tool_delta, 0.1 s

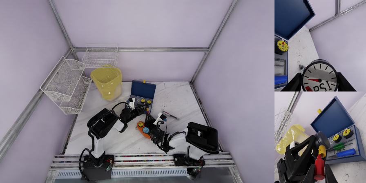R 93 749 395, -23 7 97, 64 76 10, 14. L 70 752 473, 79 0 61, 28 -89 -36, 52. Camera 901, 1 77 64, 100 -2 0

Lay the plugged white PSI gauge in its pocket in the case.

R500506498499499499486 L503499500501501500459
